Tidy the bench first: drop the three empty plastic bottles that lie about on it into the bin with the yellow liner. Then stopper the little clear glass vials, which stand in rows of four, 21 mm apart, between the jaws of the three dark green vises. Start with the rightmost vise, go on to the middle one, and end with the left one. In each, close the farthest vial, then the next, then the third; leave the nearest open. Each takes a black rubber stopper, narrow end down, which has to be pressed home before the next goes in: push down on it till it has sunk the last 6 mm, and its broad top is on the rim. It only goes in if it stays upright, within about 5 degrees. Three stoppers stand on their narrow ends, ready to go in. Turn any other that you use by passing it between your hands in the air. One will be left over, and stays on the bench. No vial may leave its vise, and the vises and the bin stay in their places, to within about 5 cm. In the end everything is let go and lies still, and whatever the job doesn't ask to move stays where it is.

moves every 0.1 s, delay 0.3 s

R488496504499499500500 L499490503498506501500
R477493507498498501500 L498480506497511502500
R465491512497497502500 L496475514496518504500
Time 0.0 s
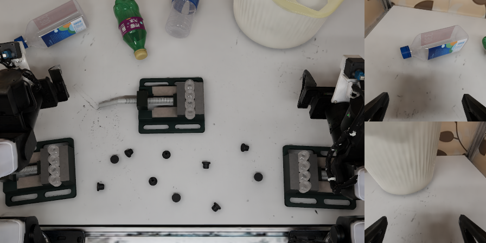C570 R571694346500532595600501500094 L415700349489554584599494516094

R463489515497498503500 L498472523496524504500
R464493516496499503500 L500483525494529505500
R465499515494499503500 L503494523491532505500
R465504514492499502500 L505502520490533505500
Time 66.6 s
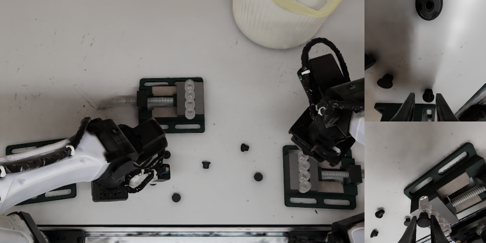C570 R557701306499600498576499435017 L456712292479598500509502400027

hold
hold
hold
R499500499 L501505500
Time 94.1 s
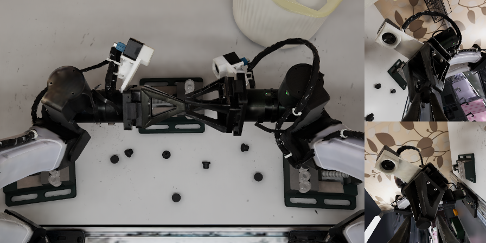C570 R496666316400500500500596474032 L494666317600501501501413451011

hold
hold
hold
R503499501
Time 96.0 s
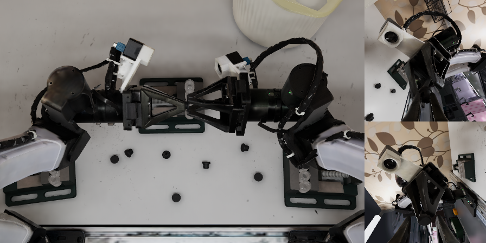C570 R497665316400500500500597474032 L494666317600501501501413451011

R500500501500500500467
R500500501500500500484
R500499501500500500484
R500499501500500500484
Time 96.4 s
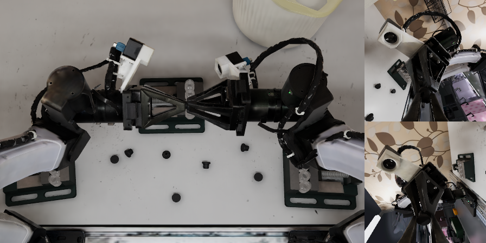C570 R497665316400500500500596474017 L494666317600501501501413451011

L500500501500500500518
L500500501500500500518
L500500501500500500515
hold
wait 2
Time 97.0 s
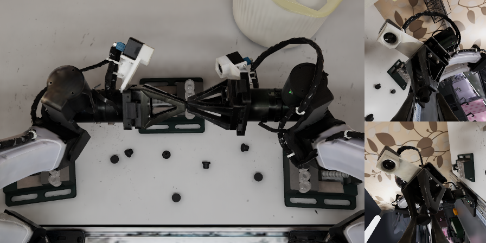C570 R497665316400500500500596473017 L494665317600501501501413451027

R509498500 L492501500
R518499500 L484502500
R528503497501500492490 L477502499
R533509491500499484490 L474503494
R534517483499498476490 L481512487497500508500
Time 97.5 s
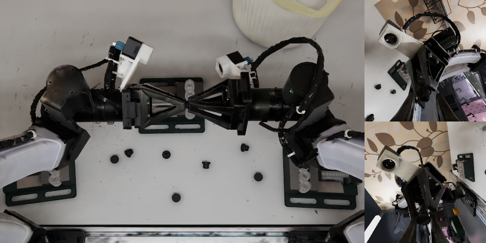C570 R499665317400500501500596474017 L492665319600500502502413450027

R532526481497497472490 L488520483495498515500
R533541477492497468490 L499530480494496522500
R538549472490498465490 L506542484492493526500
R541547469491499464490 L513550487489491529500
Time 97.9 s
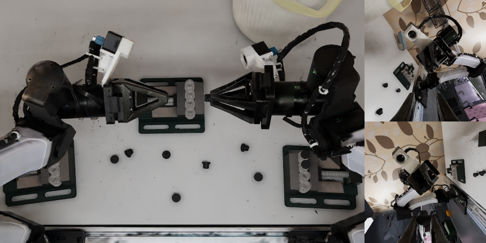C570 R508661318401513504512598482017 L485663319600503506506415448027

R543543467493499463490 L512552489489489531500
R542541466494498464490 L510548490491487531500
R541539467494498466490 L509543492494487531500
R541537470494498466490 L508541493495486530500
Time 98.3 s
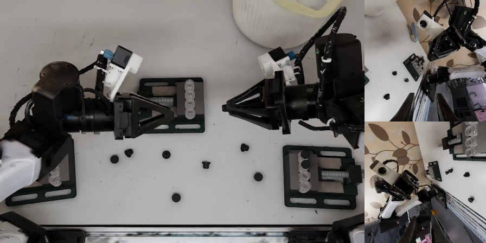C570 R518670314409541504539589477017 L489672313596527510528416454027

R541533473495499467490 L507539495495486530500
R540530475496499467490 L506540496495485530500
R541529476496500468490 L506542497494484531500
R541528477496500468490 L505542496494484531500
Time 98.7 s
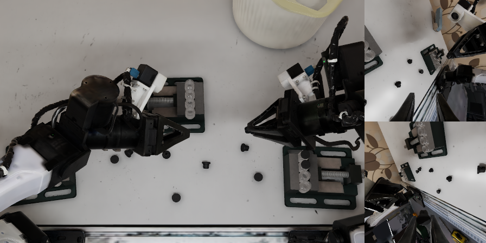C570 R528679308426567502564573476017 L495680308584552517554426459027

R541528478496501468490 L504541495494484530500
R541529477496501467490 L502539495495484530500
R541530476495500467490 L501539494495484530500
R542532474494501466490 L500539493495484530500
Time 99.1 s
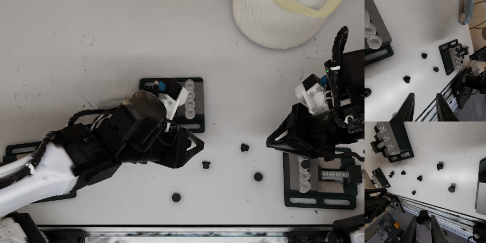C570 R539685304447585503582552475017 L501689306565573522575443468027

R543533475494503467490 L498538492495484530500
R534526479494503474490 L491530494496487523500
R529525482495504477490 L488528494497488522500
R524525485496504480490 L487527494497489521500
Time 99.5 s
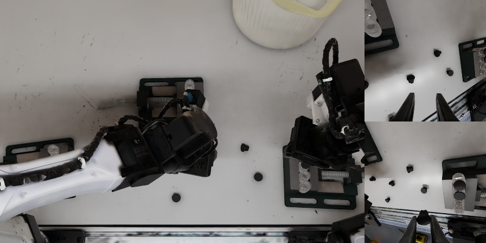C570 R547692299473596502594527477017 L507697303542587524590463478027

R522527484495503481490 L492527493497490521500
R518522488496504484490 L490524492497493518500
R514515491497503488490 L485522493498493517500
R511511493497503492490 L484521495498494516500
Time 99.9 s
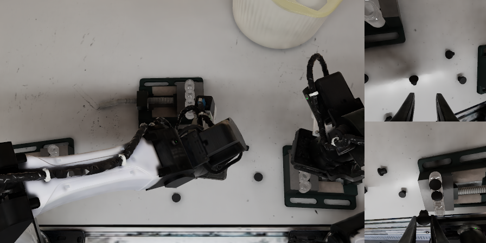C570 R553697296489599501597511477017 L509702302526593526596477486027

R510509492496503494490 L486521495498495515500
R509509490496503494490 L486522494498495514500
R509509489495502494490 L485521493498495514500
R509509489495502494490 L486520493498496514500
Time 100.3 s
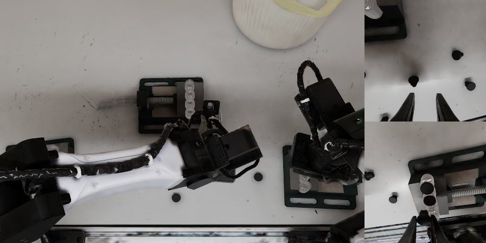C570 R554699296494600502597506476017 L510706302516595525599486491027

R508507490496502495490 L487518494499496513500
R505504492497501497490 L486515494499497512500
R503501495498501498490 L484513495499498510500
R502500497 L484511495499498509500
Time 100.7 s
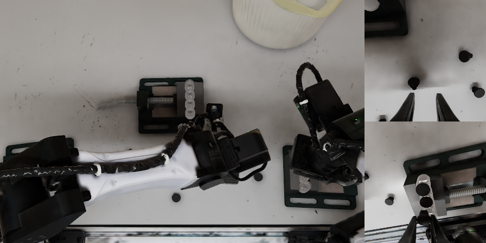C570 R555701295497600500597503474017 L510709301510596525599491494027

L485511495499498509500
L485511495499498509500
L485511495499498508500
L487510496499499507500
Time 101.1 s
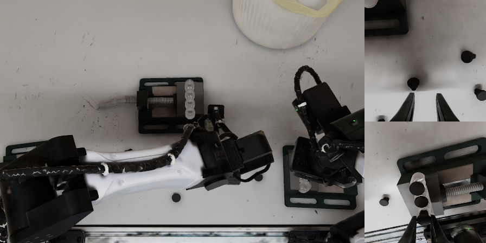C570 R556701294499600499596501473017 L510709301508597525600493494027

L491507497500500505500
L493505498500500503500
L495504498
L496503499
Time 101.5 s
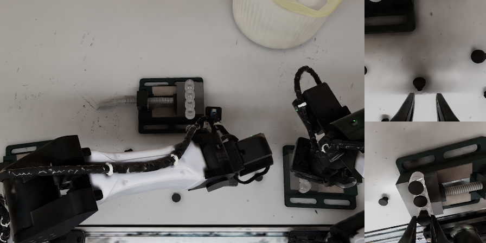C570 R556701294499600499596500473017 L507711300503597524600498496027

L497503499
L498501499
hold
hold
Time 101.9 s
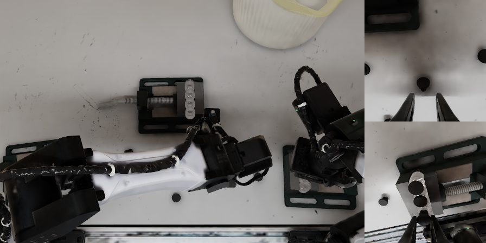C570 R556701294499600499596500473017 L506712300501597524600500496027

hold
L502499501
L502498501
R499500500 L502504500
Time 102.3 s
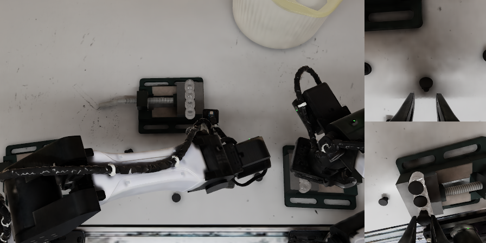C570 R556701294499600499596500473017 L506712300501597524600500496027

R498500500500499500490 L501510500500502500500
R499503498498499499490 L501512499500503500500
R500506497495499498490 L501512499500504500500
R501506497495499498490 L501509499500503500500
R501505498496500498490 L502507500
R500504500501500501490 L502505500
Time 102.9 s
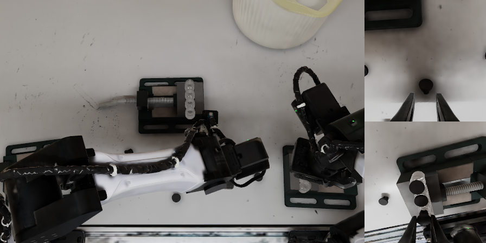C570 R556701294500600498597500474017 L506714300502597525600500495027

R500506500503501502490 L502504500
R500512500503501502490 L501504499
R499515500 L500504499
R499517499 L500503499
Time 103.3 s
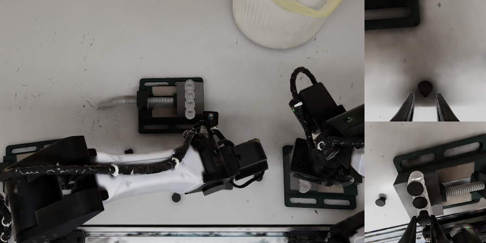C570 R556703294500600497597499474017 L506715300503597525600499494027

R499515499 L501502499
R500514498
R499513499
R499510499
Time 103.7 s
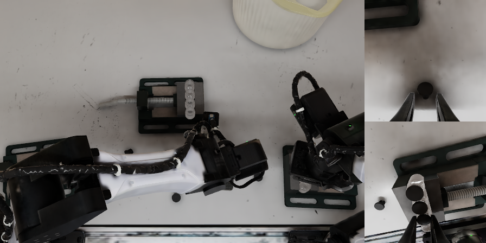C570 R556704294499600500597501474017 L506716300502597525600500493027

R499507499
R499504499
R499501499
R499499499
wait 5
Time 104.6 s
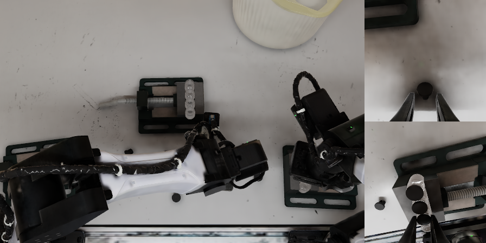C570 R556704294499600500597501474017 L506716300502597525600500493027

hold
hold
hold
hold
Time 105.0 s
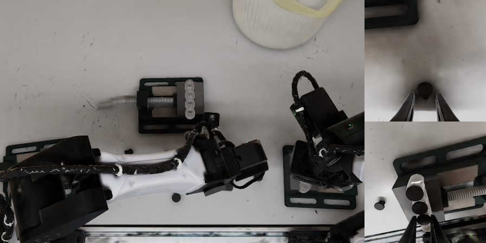C570 R556704294500600499596500474017 L506716300502597525600500493027

R500501499500500500514 L500499500500500500472
R500501499500500500512 L500499500500500500472
R500501499499500500510 L500499500500500500489
L501499500500500500490
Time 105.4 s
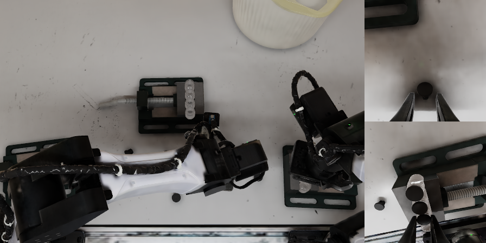C570 R556704294500600499596500473018 L506716300502597525600500493011

L501499500500500500490
L501499500500500500490
R500476501 L501480501
R500453501 L501461501
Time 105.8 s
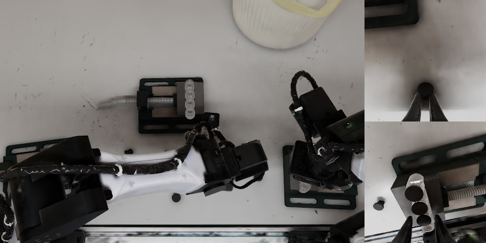C570 R556705293500600498596500473028 L506716300502597524600500493010

R488447506499501504505 L498454503506505500490
R477455509497503507505 L492454503512509500490
R469475506491504509500 L483459505518513501490
R463485506488505510500 L479465509521515503490
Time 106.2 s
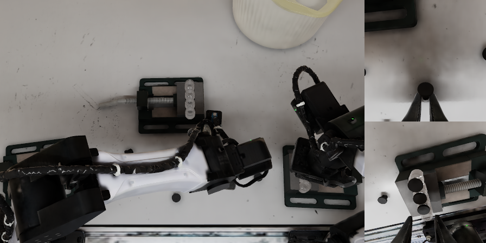C570 R555695296498600500596502473030 L508710300502597525600500492010

R458488511489506511500 L475470513523515504490
R454487514492506513500 L478470517524515503490
R452486516493506513500 L480468518525516501490
R452487517493506514500 L482467519525516501490
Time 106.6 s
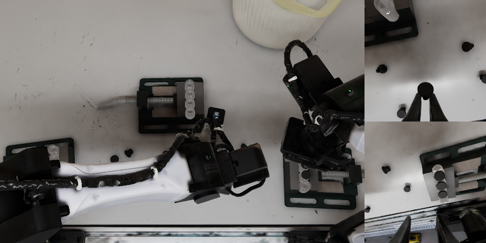C570 R545690299490599490595506469032 L503700299506593538598503478010

R451487518493507514500 L483466520526516500490
R451487518493507514500 L484467521526516500490
R449487518493506515500 L486470521526516500490
R449487518493506515500 L489471522526516500490
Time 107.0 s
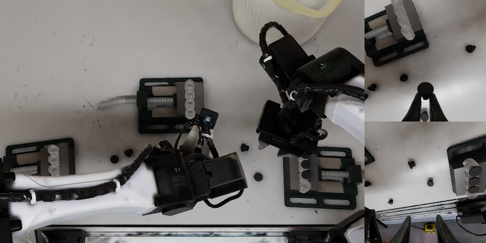C570 R532687304479596482592513462032 L497694302512584553593510463010

R449488518492506515500 L493475524527516499490
R450487517492506515500 L497478526526515499490
R462489512495505512500 L500481523521510498490
R465490510495504511500 L506485525517506497490
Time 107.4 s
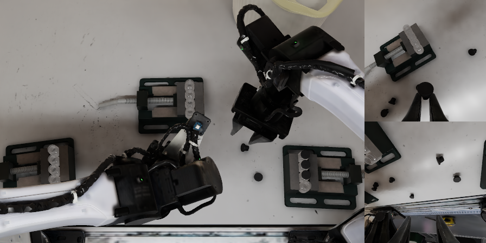C570 R519685310467592477587520455032 L492689305522573565584520449010

R467490509496503510500 L509489525513503495490
R466491510495503510500 L507494525511502495490
R473493508497502508500 L505498521508500496490
R477495505498502507500 L504497514506500497490
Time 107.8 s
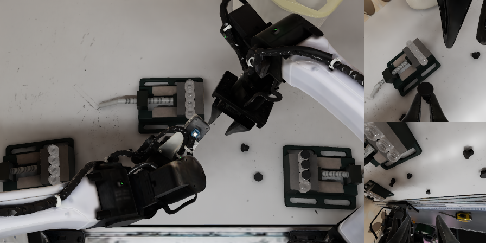C570 R510684314458587474583524450032 L493688310529564572578528444010

R479496504499501506500 L504494509505500496490
R479497504499501506500 L502493507504500496490
R479498504500500506500 L500494506503499496490
R481498504500500506500 L499496505503499496490
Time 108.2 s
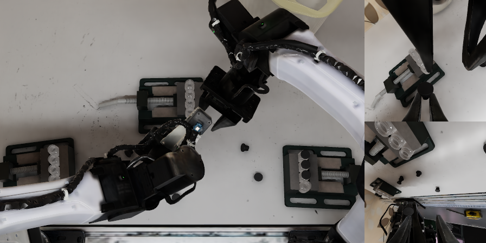C570 R504684315454584472580526447032 L494689313530561574577530444010

R481497504500500506500 L499496505502499497490
R482498504500500505500 L499496504502499497490
R483497504500500505500 L501494504502499497490
R486496504501500505500 L501495502
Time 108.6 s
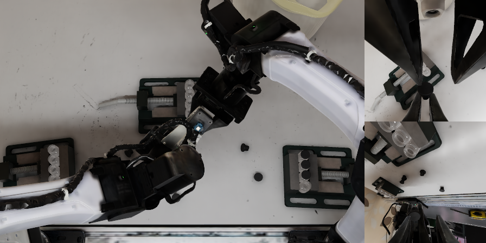C570 R501686315452583471580526445032 L494689314530560574577530444010

R488494504501499505500 L500496501
R489494504502499505500 L501495501
R489494504502499505500 L501495500
R489494504502499505500 L501496500
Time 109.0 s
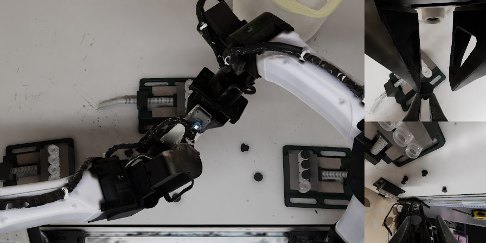C570 R500687315452583471579526444032 L494689315531559575578530445010

R490494503502499504500 L501496500
R491496503501499504500 L502497500
R493498502501499503500 L502498499
hold
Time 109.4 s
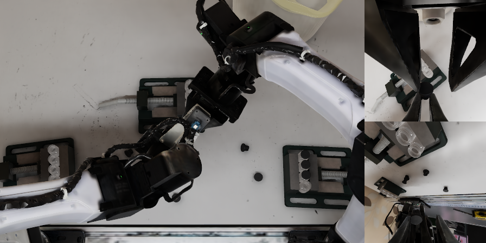C570 R499686316451582471579528445032 L493688315530558576579530446010

R503501500 L500502499
R504501499 L500503499
R504500499 L500503499
R504501499 L500502499
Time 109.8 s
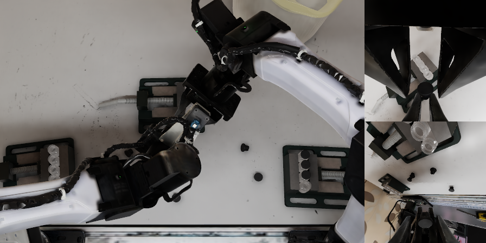C570 R496685316448580472578532446032 L494687315531557576579529446010

R504501499 L500502500
R504501499 L499502500
R504500499 L499502500
R503500499 L500502499
R502500500
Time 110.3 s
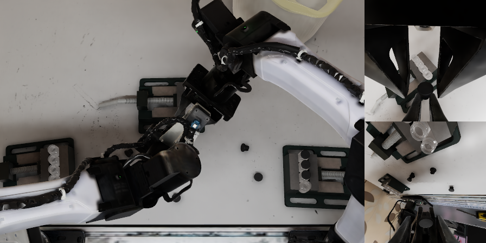C570 R496685316448580471578531446032 L494687315532557576579529446010

hold
hold
hold
hold
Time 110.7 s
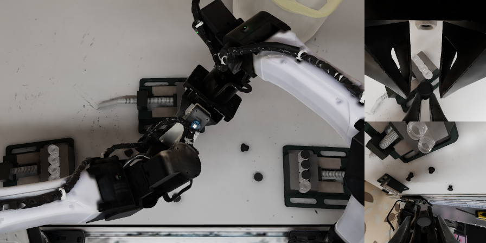C570 R496685316449581471578530445032 L494687315531557576579529445010

R502501502
R503502504
R503501503
R502501503
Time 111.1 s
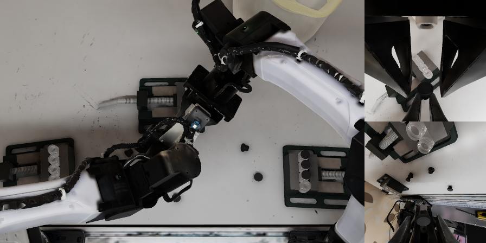C570 R496685316449581471578530446032 L493687315531557576579529445010

R502501503
R501501502
R501501502
R501501502
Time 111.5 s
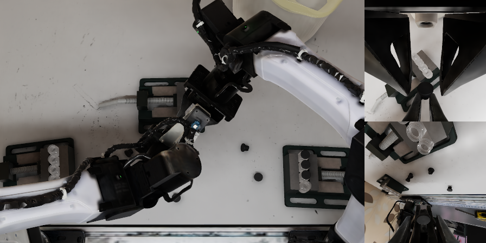C570 R497685316449581471579530446032 L494687315531558576578529445010

R501501502
R501501502
hold
hold
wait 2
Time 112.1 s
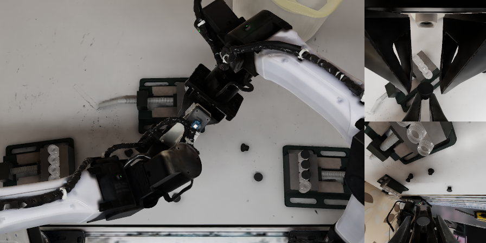C570 R497685317449581471578530446032 L494687315531558576578529445010

R498501499
R497502498
R497502498
R497502499
R498502499
R498502499
R498502499
R497502499
R498502500
R499502500
hold
R499502499
R500502499
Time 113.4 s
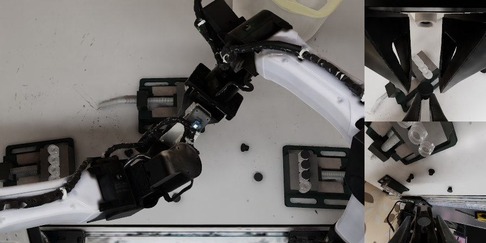C570 R497685317448581472578531446032 L494687315531557576579529445010

R500501498
hold
hold
hold
